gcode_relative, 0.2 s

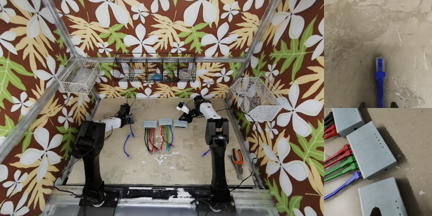R 498 -147 69, 5 73 -69, 92 -30 -26, 0. L 516 241 37, 63 6 -77, 9 -100 0, 24. Camera -97 -48 886, 65 4 -76, 4 -100 -2

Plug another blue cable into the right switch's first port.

T2 G91 G1 X2.8 Y1.0 Z-5.6 A0.0 B0.0 C0.0 S25.0
